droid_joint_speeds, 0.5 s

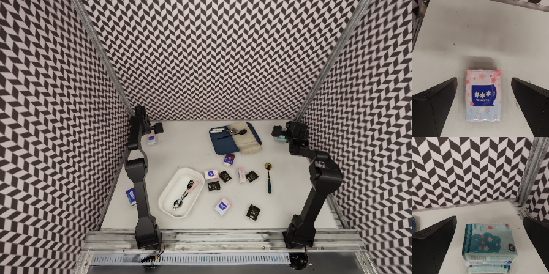R joints -11 117 68 28 0 0, 562 -413 124, 92 -18 -35, -19 -98 -1, 79. L joints 12 145 132 -50 0 0, 587 427 65, 45 10 -89, 20 -98 0, 63. Camera -110 67 878, 63 0 -78, -1 -100 -1

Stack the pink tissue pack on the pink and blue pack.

[0.00, 0.00, 0.00, 0.00, 0.00, 0.00, 0.08, -0.09, -0.08, -0.12, 0.00, 0.03, 0.11, 0.25]
